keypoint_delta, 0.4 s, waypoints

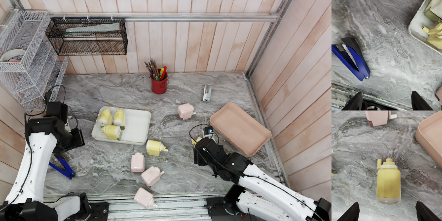R 175 812 337, -9 77 64, 99 2 12, 75. L -358 762 331, -8 98 19, 92 0 40, 66. Camera 932, 1 83 55, 100 -1 0

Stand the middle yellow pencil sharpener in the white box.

R502502499508500504499497500 L500503498509500495499501495
